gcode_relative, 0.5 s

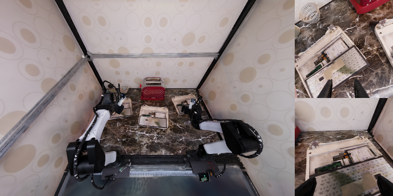R 377 -322 112, 90 -24 -37, -23 -97 9, 95. L 361 286 175, 59 -17 -79, -51 -83 -21, 36. Camera -74 93 799, 64 -4 -77, -6 -100 0

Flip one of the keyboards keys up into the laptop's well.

T2 G91 G1 X28.7 Y25.7 Z-9.9 A13.1 B5.0 C-12.7 S35.4
